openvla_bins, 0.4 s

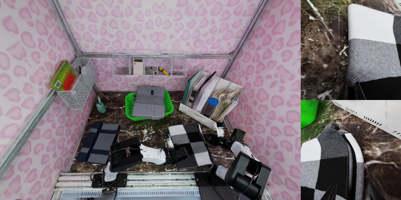R 393 249 864, -43 -8 90, 88 18 43, 45. L 153 315 852, 26 -6 96, 90 -36 -26, 9. Camera 882, -1 -65 -76

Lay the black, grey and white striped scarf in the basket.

128 128 128 128 129 129 127 128 128 128 128 128 128 2
